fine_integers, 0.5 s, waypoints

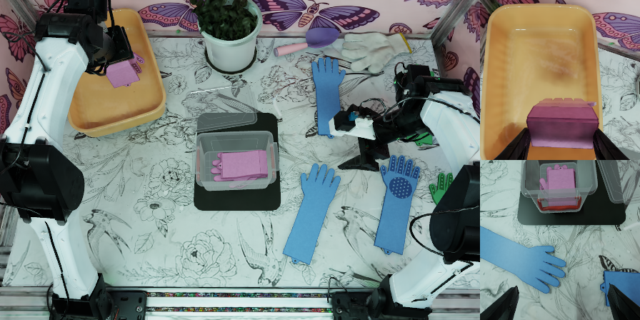R 339 -226 126, -2 64 -76, 100 3 0, 91. L 540 299 188, 51 13 -85, 33 -94 5, 64. Camera 5 5 864, 38 0 -93, 0 -100 1
33884,-22638,12648,-17827,-18419,-6541,9067,53967,29875,18844,-29399,-5151,-8430,6352

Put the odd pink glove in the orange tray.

33889,-22625,12671,-17816,-18413,-6551,9140,59711,31501,8915,-29235,-5260,-8512,4986
